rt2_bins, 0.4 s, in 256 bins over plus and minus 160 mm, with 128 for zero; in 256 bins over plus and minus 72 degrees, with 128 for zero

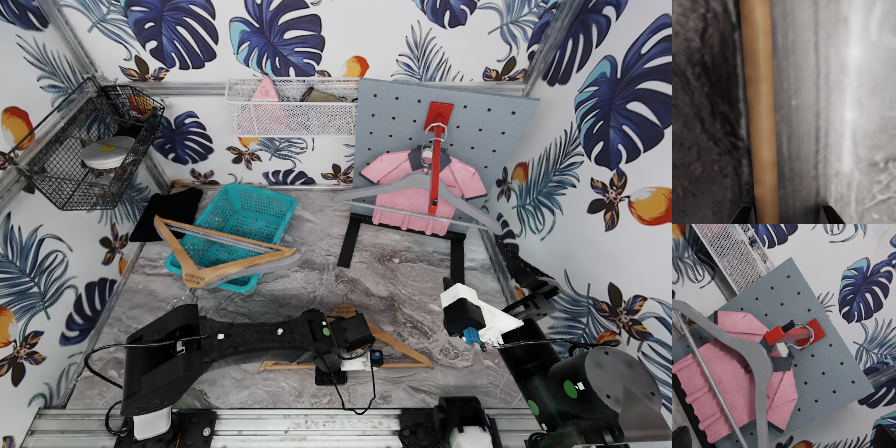R 165 -262 423, 97 25 2, 12 -55 83, 93. L 125 -63 14, -2 -15 -99, -100 0 2, 32. Camera -55 -61 798, 63 0 -78, 0 -100 0

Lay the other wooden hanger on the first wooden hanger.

0 128 128 128 128 128 128 0 131 135 163 127 128 135 108
